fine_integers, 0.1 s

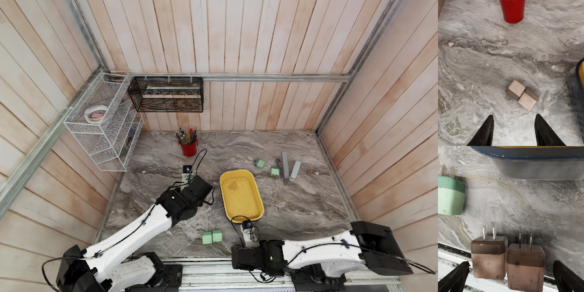R 74 -39 40, 35 22 -91, 22 -96 -15, 93. L 261 182 177, 66 12 -74, 8 -99 -9, 45. Camera -83 71 880, 63 -2 -77, -2 -100 0
7364,-3878,4030,-28852,-2853,-5644,9315,26132,18223,17729,-28293,-638,-10747,4538

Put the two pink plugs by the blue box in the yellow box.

7247,-3339,3072,-29071,-3099,-5856,9320,26132,18223,17729,-28291,-634,-10738,4624
